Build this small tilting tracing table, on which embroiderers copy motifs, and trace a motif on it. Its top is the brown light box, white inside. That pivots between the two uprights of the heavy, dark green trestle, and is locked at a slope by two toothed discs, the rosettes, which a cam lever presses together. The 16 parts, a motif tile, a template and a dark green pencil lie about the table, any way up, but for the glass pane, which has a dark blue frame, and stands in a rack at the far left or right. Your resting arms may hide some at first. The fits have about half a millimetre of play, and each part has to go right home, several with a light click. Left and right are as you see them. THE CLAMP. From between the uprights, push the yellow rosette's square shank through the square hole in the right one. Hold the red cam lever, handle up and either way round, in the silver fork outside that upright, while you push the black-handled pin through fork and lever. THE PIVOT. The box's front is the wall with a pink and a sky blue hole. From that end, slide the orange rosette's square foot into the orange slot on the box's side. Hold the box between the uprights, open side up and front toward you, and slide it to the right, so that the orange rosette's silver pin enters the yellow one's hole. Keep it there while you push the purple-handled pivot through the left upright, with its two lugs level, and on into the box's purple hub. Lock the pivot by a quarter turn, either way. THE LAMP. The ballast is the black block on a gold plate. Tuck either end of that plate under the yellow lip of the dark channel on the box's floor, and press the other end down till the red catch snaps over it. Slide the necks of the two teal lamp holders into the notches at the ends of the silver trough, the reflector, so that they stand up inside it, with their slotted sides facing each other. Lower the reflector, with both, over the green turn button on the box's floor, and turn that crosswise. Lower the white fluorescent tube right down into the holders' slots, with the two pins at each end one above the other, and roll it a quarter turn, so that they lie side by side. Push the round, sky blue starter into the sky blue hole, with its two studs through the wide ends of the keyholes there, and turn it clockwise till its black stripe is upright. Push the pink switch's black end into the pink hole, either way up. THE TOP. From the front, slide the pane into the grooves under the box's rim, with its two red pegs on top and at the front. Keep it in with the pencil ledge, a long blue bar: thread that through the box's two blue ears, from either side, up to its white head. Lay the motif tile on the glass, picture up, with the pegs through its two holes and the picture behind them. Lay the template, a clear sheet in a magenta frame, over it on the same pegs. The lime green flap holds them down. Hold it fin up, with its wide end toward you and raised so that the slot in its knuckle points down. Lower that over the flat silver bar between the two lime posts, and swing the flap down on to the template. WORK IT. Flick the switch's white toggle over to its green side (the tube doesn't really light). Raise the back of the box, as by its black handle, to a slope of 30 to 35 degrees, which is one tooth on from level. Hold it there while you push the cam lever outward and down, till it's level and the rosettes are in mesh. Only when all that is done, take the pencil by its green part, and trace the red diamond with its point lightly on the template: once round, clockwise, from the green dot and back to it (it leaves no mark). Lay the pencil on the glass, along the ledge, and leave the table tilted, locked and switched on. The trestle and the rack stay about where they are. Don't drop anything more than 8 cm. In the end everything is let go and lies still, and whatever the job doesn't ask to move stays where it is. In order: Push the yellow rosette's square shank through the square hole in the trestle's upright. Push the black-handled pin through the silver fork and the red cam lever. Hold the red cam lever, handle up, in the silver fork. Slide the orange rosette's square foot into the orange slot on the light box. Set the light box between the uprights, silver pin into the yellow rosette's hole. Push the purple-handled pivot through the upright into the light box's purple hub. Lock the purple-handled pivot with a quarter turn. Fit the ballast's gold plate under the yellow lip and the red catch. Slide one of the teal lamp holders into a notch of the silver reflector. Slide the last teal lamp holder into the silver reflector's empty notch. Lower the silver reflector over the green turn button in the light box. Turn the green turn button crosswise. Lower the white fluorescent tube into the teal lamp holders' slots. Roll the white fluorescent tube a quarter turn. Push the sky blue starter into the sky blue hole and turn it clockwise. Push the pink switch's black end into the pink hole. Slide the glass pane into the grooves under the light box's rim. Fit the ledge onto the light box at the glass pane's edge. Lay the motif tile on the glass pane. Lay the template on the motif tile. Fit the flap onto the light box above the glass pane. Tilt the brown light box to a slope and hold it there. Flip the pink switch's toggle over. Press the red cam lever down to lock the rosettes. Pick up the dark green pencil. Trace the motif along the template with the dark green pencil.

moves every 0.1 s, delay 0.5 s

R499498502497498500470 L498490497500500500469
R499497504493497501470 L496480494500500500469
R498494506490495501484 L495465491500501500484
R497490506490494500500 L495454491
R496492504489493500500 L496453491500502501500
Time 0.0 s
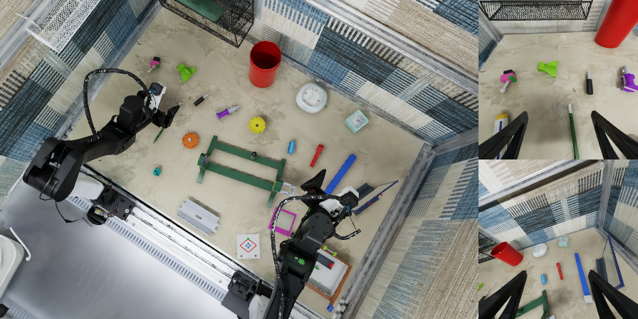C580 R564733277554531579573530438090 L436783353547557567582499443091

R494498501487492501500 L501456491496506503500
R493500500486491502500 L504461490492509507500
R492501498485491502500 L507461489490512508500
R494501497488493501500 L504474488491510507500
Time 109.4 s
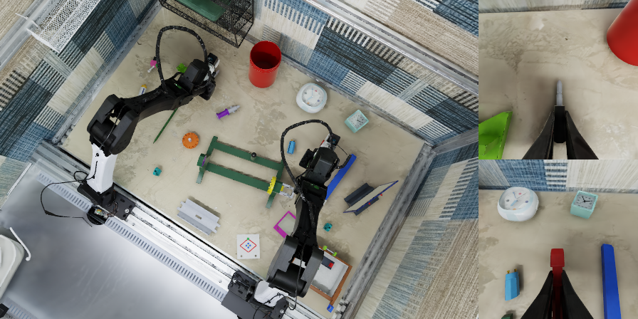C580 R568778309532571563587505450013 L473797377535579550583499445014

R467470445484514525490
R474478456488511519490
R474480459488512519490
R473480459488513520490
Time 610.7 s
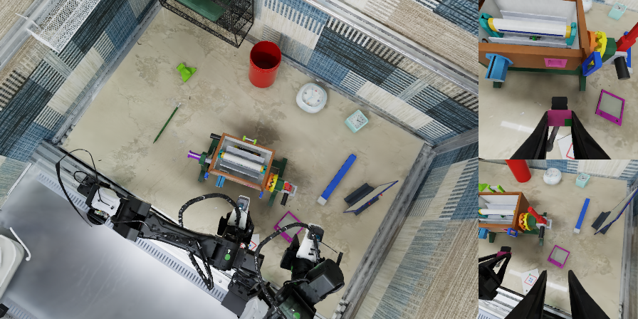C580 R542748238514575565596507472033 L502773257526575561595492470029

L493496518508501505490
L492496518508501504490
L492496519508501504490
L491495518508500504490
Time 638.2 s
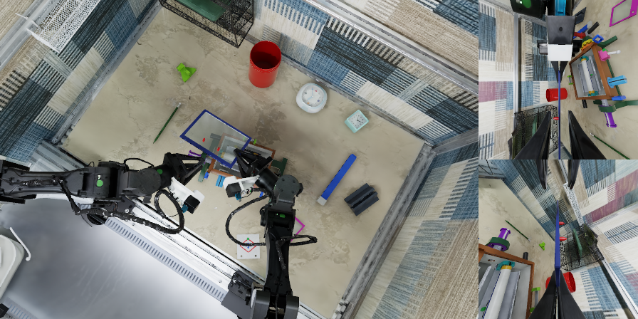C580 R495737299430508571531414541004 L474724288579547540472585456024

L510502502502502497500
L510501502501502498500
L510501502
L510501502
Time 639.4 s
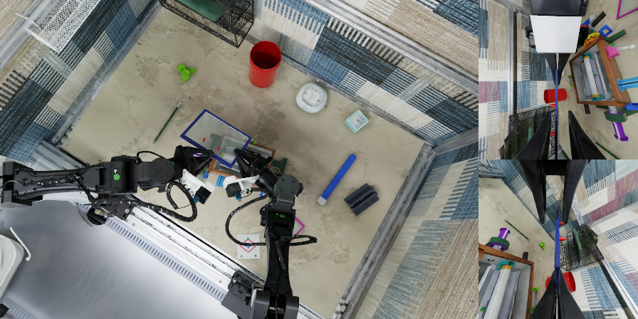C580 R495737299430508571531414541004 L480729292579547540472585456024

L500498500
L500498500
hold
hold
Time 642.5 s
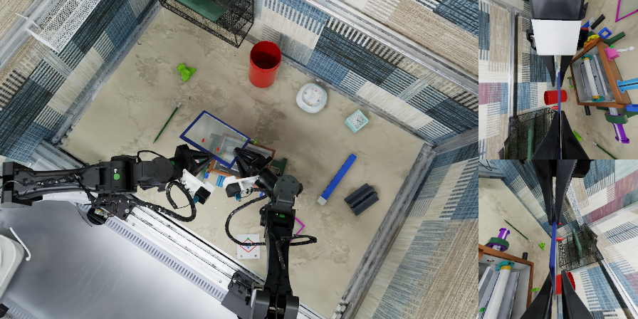C580 R495737299430508571531414540014 L480729292580547538471585456003

L501497500
L501497500
L501497500
L501497500
L501497500
L501497500
L501497500
L501498500
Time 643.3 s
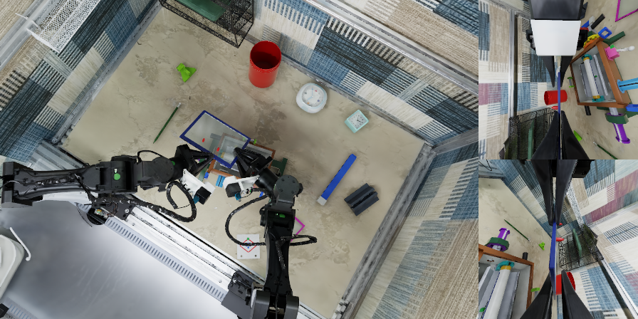C580 R495737299430508571531414540014 L480729292580547538471585457003

L501498500
hold
hold
hold
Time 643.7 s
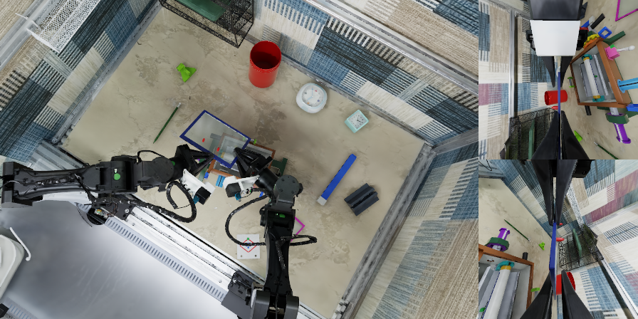C580 R495737299430508571531414540014 L481729292580546538471586457003

hold
hold
hold
hold
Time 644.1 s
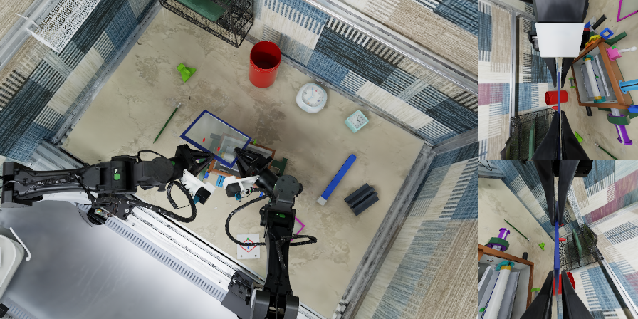C580 R495737299430508571531414540014 L481728292580546538472586458003

R505500495 L502508487500498504498
R509499491 L504516474501497508498
R511499487 L504520470501496510498
R512496484 L500523468502495512498
R513492484 L496528466504495514498
R514490487503500499500 L494530465505496516498
R514490492501502500500 L492534460507498516498
R513490498499504501500 L490538455509500517498
R512491501498506502500 L489541454510503518498
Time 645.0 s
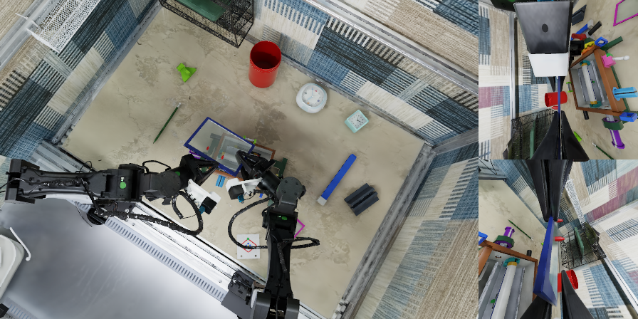C580 R498739296429510570532416544014 L484730285578547542471586459003

R514490505497508503500 L490543448511506518498
R515488507496510503500 L492545443512509518498
R516485509496511503500 L493546441512511518498
R518486512493513504500 L495548435512515517498
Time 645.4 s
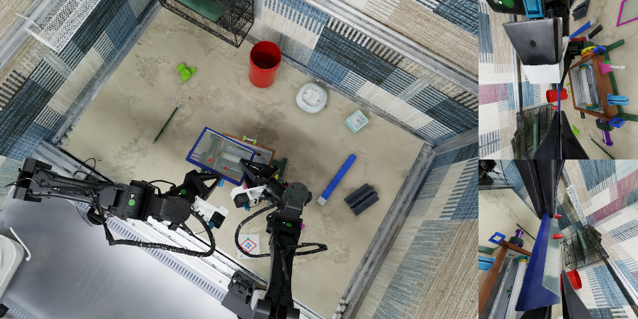C580 R499739291426511567531418548014 L486729277574544551474588461003

R519490515493514504500 L496550441509518520498
R520492519493516504500 L497550448506520522498
R523494522489519506506 L500554438508522522498
R524494523488519505500 L500554439507523522498
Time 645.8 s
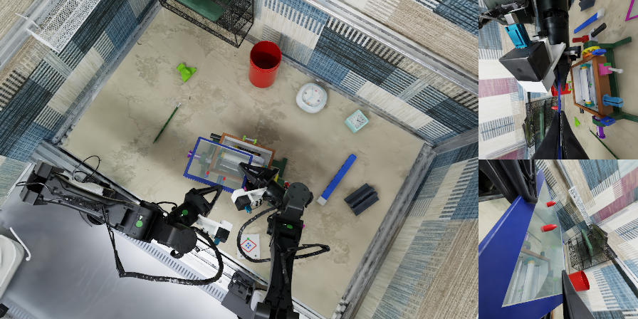C580 R498740288424512564533422554015 L486729270568536564480593469003

R524495523488520505500 L500553441506523523498
R526496526489521505500 L501554445503525525497
R527496528490521504500 L501554447502525525497
R527496528490521504500 L501555447502525525497
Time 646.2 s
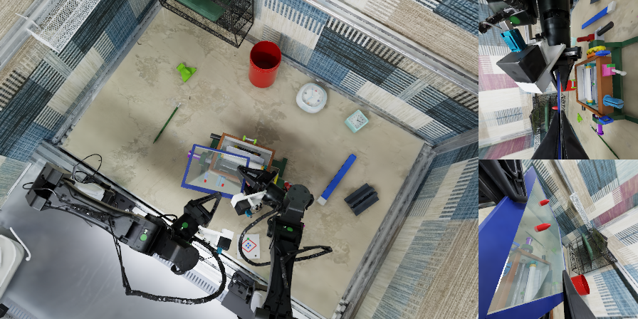C580 R497738286422511561531422554017 L486729266566527570486596475003

R527496528490521504500 L501554447502525526497
R527496528490521504500 L501554447501525526497
R527496528490521504500 L501554447501525526497
R527496528490521504500 L501554447501525526497
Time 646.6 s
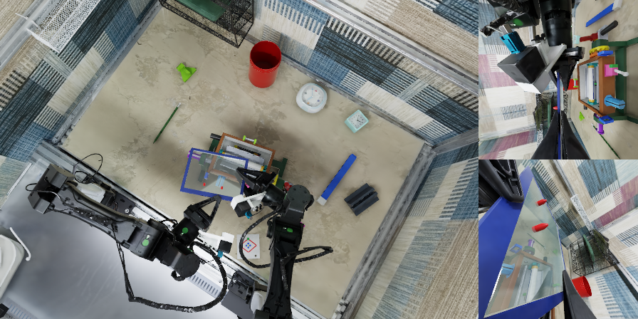C580 R496738284420511560531423556017 L485729264565523573489597479004

R527495528490521504500 L501554447502525526497
R527495528490521504500 L501554447502525526497
R527495528490521504500 L501554448502525526497
R526495528490521504500 L501554448502526526497
R500500500500500500500 L500500500500500500497
hold
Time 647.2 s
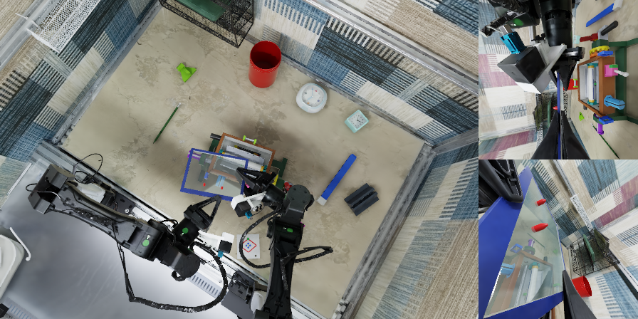C580 R496738284420511560531423556017 L486729264564523573489597479004

L500502497
R501502501497501501500 L499504495501502503497
R501502501497501501500 L499504495501502503497
R501502501497501501500 L499504495501502504497
R500502501497501501500 L499504495502502504497
R500502501497501501500 L499504495502502504497
R501502501497501501500 L499504496502502503497
L499504496502502503497
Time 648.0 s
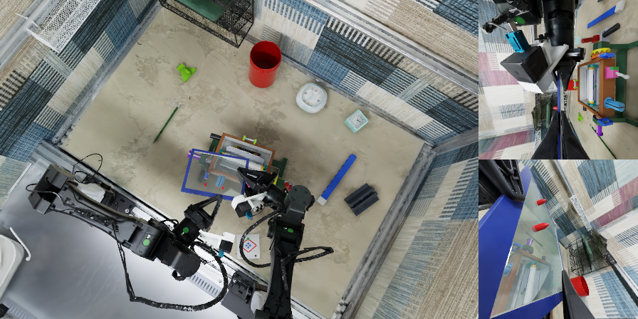C580 R497738285421511560530421554015 L486728264565523573492597477004

L499504496502502503497
R501500501498501501530 L499504496502502503497
R501500501499501501530 L499504496502502503497
R500497501502500499516 L499502501
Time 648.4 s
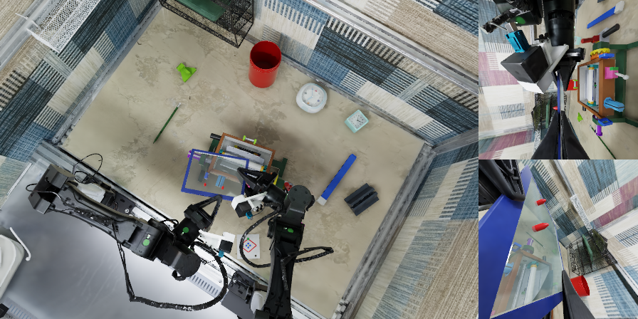C580 R497738285421511560530422554015 L486728264565523573492597477004

R499495500505498498500 L498500512501496500497
R499495500506498498500 L498499513501495499497
R499495500506498498500 L498499511501495499497
R499495500506498498500 L497499507500497499497
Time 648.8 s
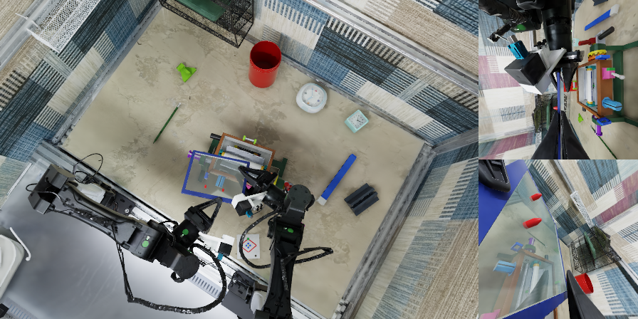C580 R497740285422514561534426559044 L486729259568525569487597478004

R498497499504498499500 L497499505500497498497
R498498499503498499500 L498498504500498498497
R499499498 L498498503
R499500499 L498498502
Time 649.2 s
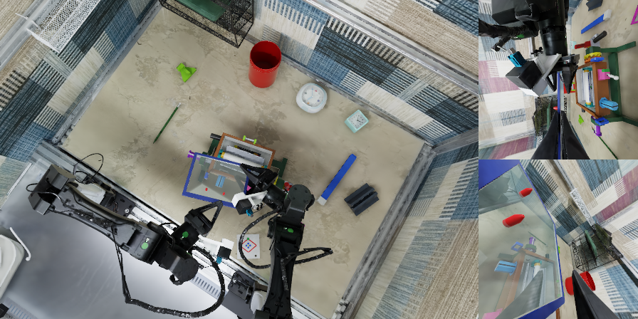C580 R498739285423513562534426558044 L486730261567525570486597479004

L498499501
hold
hold
hold
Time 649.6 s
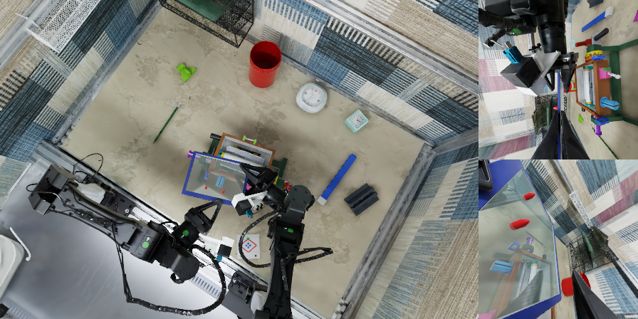C580 R498738285422512562532423555044 L486730262567525570487597479004

hold
L500498500
L500498500
L500498500
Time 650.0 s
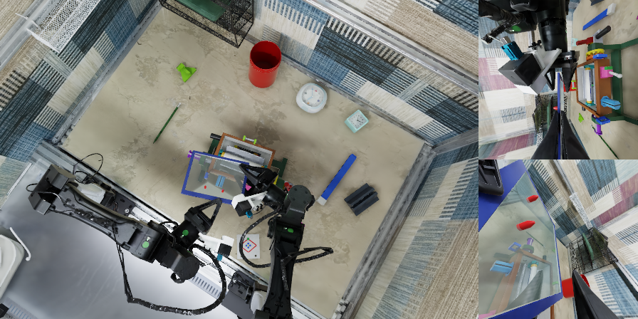C580 R497738285421512561531423555044 L486730262566524571487597479004

L500498500
L500498500
L500498500
hold
hold
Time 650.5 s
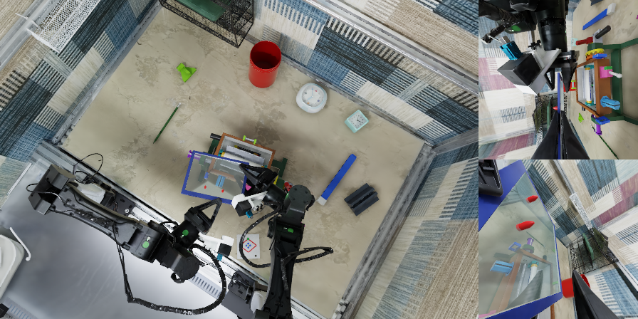C580 R497738285421512561531423555044 L486730262566524571487597479004

hold
hold
hold
hold
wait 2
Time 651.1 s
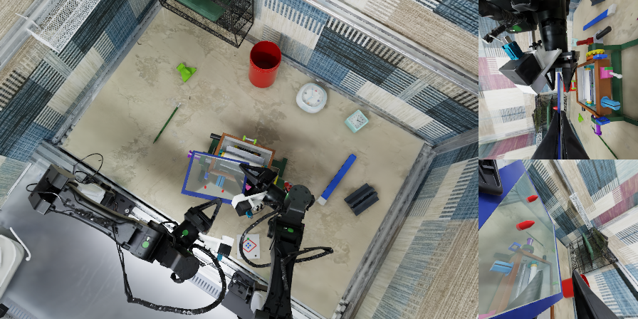C580 R497738285421512561531423555044 L486730262566524571488597479004

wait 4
R501499496501497501500
R502499492503494502500
R502498488505491503500
R503496486507490503500
R501497484507488503500
R500499482506488504500
R499502482506488503500
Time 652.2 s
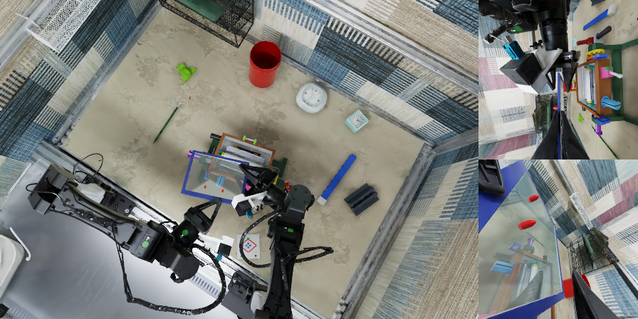C580 R497738285421511560531423556044 L486730262566524571488597479004

R499502482507489502500
R498501487505492501500
R497502489507495499500
R497503490508497498500
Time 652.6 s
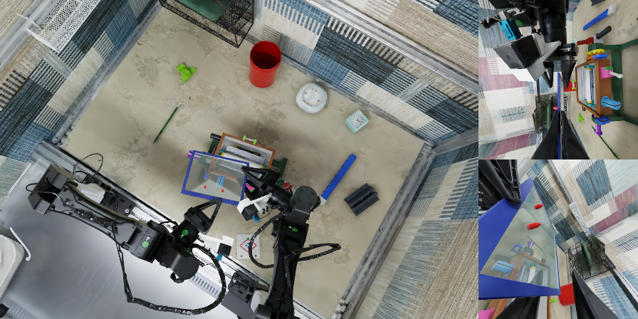C580 R499736282416506554529420553044 L486730262566524571488597479004

R497505491509498497500
R497506492509499496500
R497505493510499495500
R497506493510500494500
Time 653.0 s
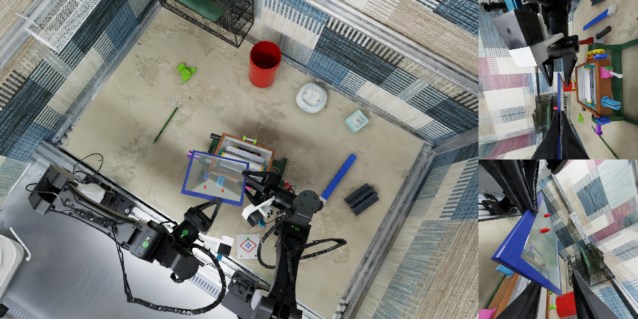C580 R499735279411501546525417549044 L486730262566524571488597479004

R496506493510500495500
R496505492509500495500
R497504493507500496500
R498502494505500497500
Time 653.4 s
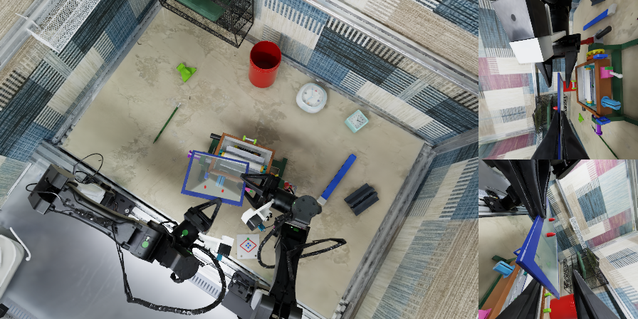C580 R498735278410499544522412543044 L486730262566524571488597479004

R498502494503500499500
R498501495
R498501495
R498503495
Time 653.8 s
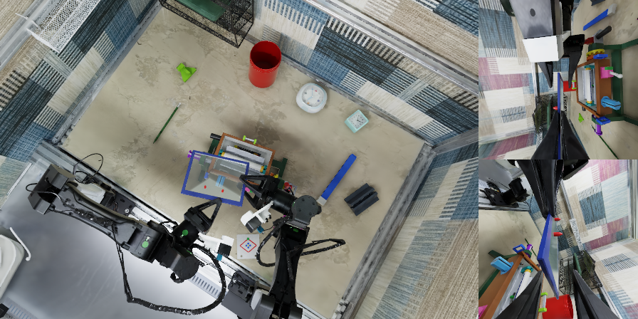C580 R498736277410500544518408535044 L486730262566524571488597479004

R498503495
R499501497
R499498498
R500498499
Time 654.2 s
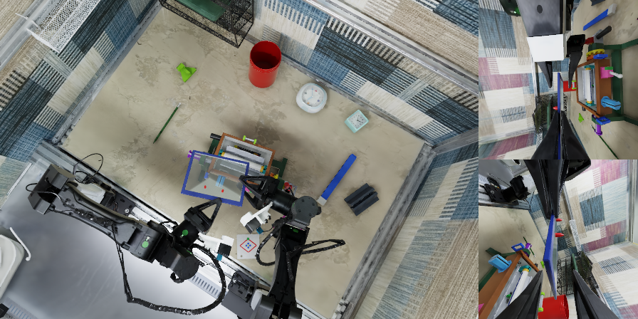C580 R498736277410499544516406531044 L486730262566524571488597479004

hold
hold
hold
hold
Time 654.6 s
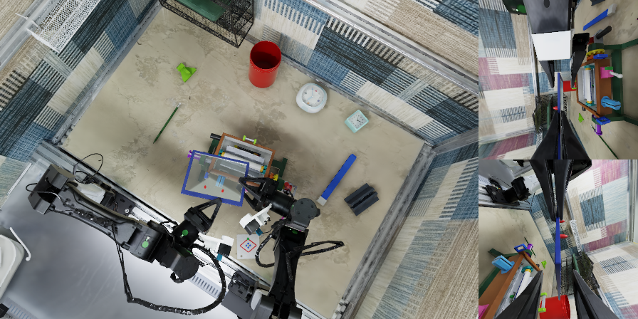C580 R497737276410499544516407532044 L486730262566524571488597479004

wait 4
R500501500500500500460
R500501500500500500460
R500501500500500500479
hold
hold
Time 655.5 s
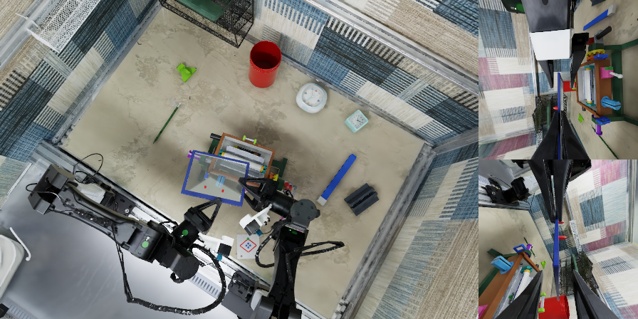C580 R497736276410499544516406531044 L486729262566524571488597479004

hold
hold
hold
hold
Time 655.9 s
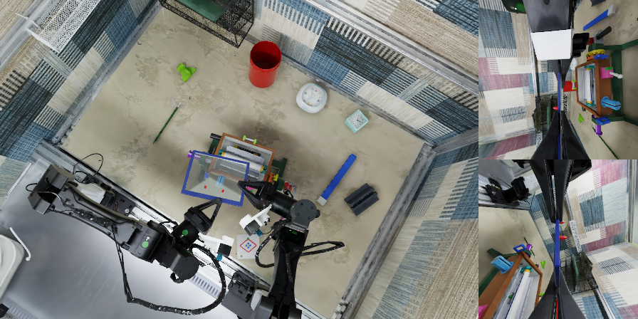C580 R497736276410499544516406531004 L486729262566524571488597479004

hold
L500500500500500500514
L500500500500500500511
L499500500500500500509
R500498501
R500497501 L499502500
R500497501 L499502500
R501497501 L499502501498498501500
R501497501 L500502501495497502500
R500497501 L500502501493496503500
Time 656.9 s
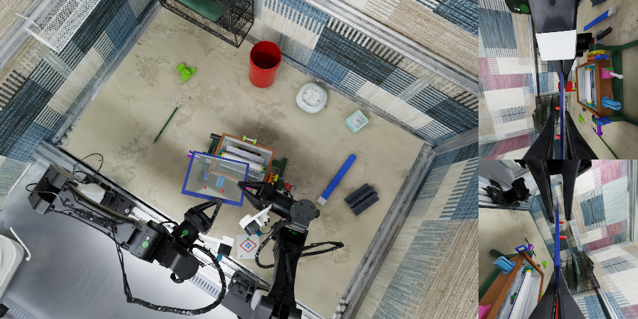C580 R497737276410499544517407532004 L486729262566524571488597479014

R500498502 L501504501492496504500
R500498502 L501505501494496502500
R501499501 L500505501496497501500
L500506501
L501506501
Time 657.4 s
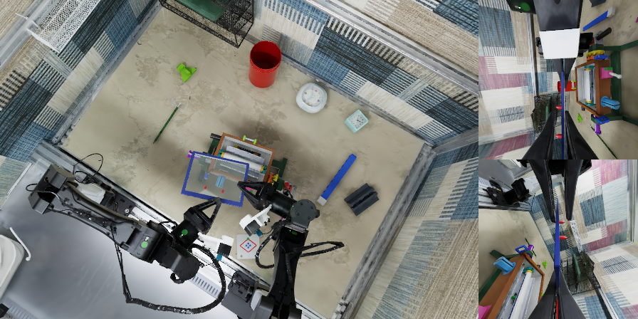C580 R497737275410499544517407533004 L486728262565527571487596475014

L501506500
L501505500
L501505500
L501505500
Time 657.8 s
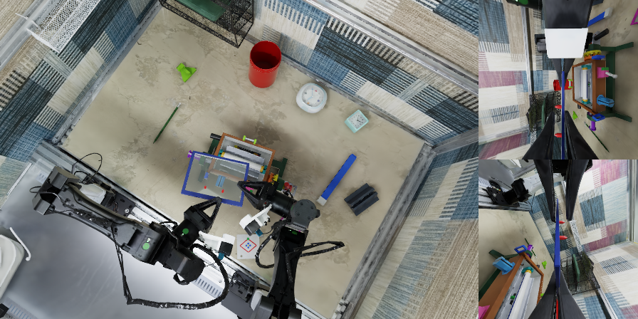C580 R497737276410499544517407533004 L486728262563532571487594469014

L501504500
L501504500
L501502500
hold
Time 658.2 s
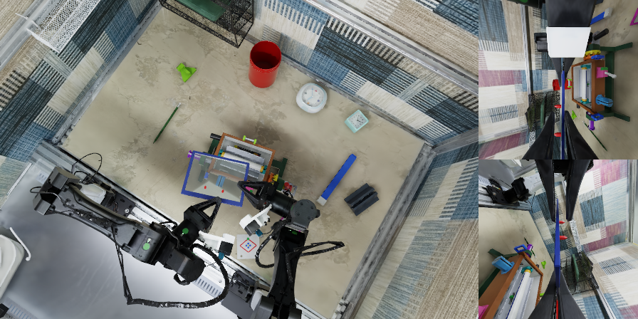C580 R497737276410499544516406531004 L486728262563532571487594468014

hold
hold
hold
hold
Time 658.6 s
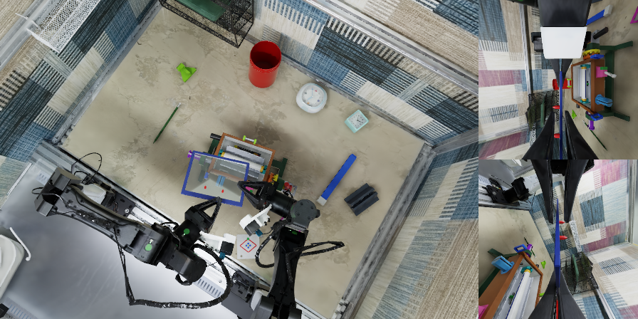C580 R497737276410499544516406531004 L486729262562532571487594469014

hold
hold
L500501500500501500486
L500502500500501500486
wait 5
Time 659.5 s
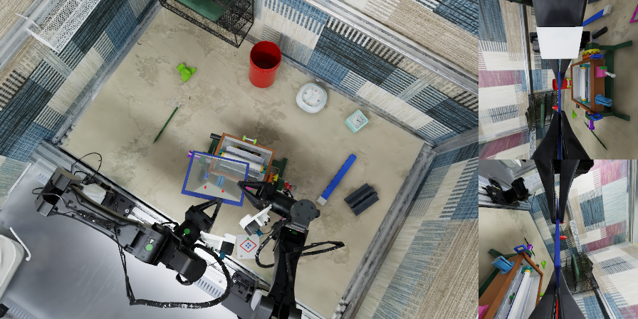C580 R497736276410499544516407532004 L486729262562532571486594469003

hold
R499499500499500500534
R499499500499500500534
R499499500499500500522 L499498501
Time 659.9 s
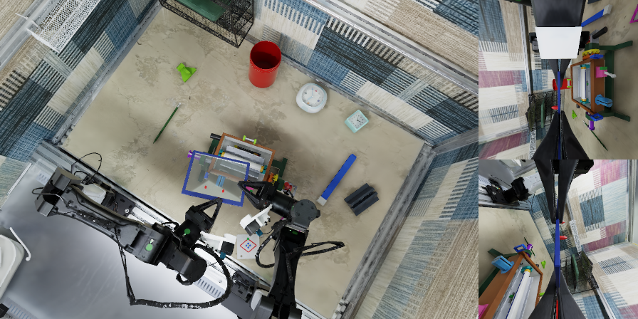C580 R498737276410499544516406531004 L486730262562532571486594470003

L499495501
L499494501
R499498499 L499494501
L499494501
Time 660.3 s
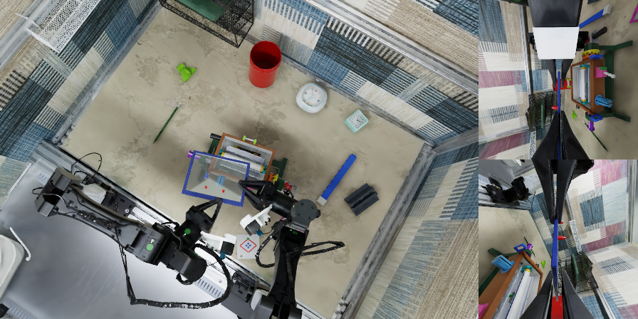C580 R498737276410499544516406531025 L486731262562532571486594470003

L499494501
L499495501
L499495501
L499496501
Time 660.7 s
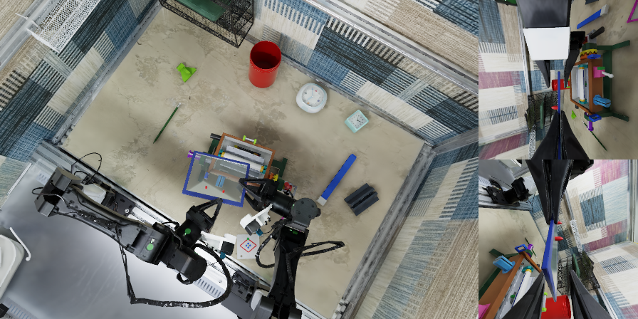C580 R498737276410500544516407532036 L486731262562533571485594469003

L500497500
hold
hold
hold
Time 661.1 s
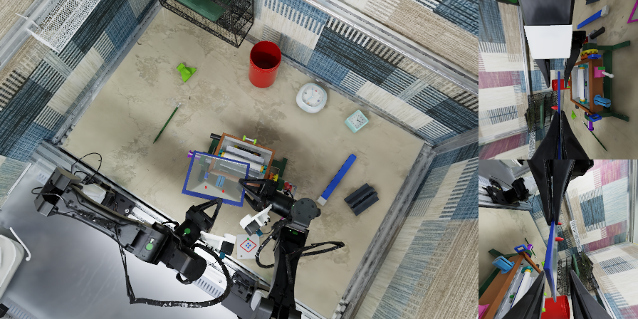C580 R497736276410500544516407532036 L486731262563533571486594469003

hold
hold
hold
hold
hold
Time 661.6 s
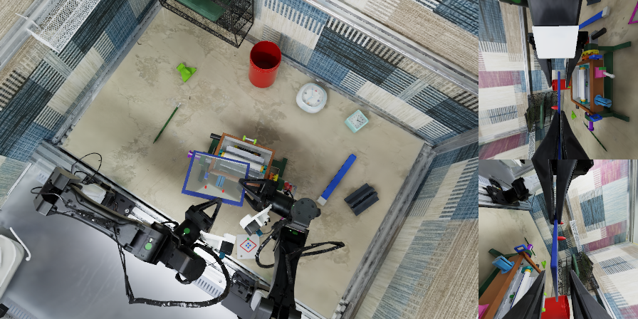C580 R497736276410500544516407532036 L486730262563533571486594469003

R507502501499504499500
R514503502499509497500
R525506504498515495500
R534509506496520494500
R539515507494523493500
R540518507492524493500
R529515505487520499500
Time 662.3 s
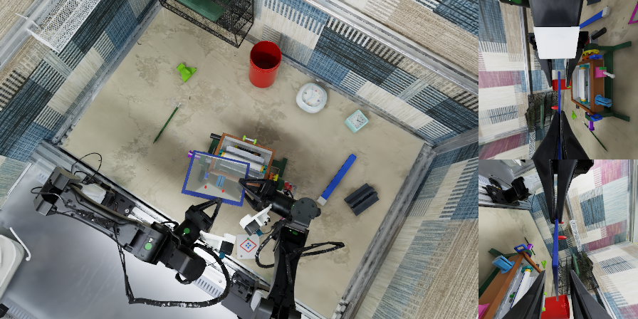C580 R498736276411500545516406532036 L486730262563533571486594469003

R519511503482516505500
R511508502479513510500
R509506501477512513500
R508506501476512515500
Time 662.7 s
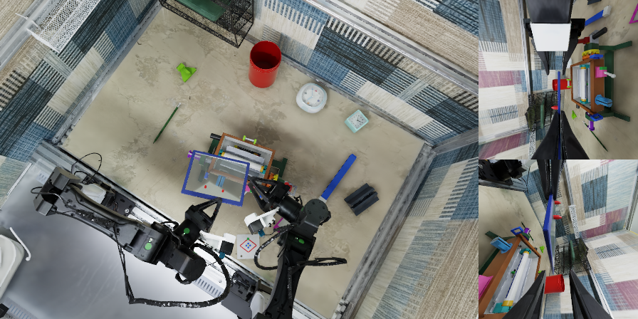C580 R509737278424507564516406529036 L486730263563532571486594469003

R507506500476512516500
R507506499476513516500
R506506498476513517500
R506506497476512517500
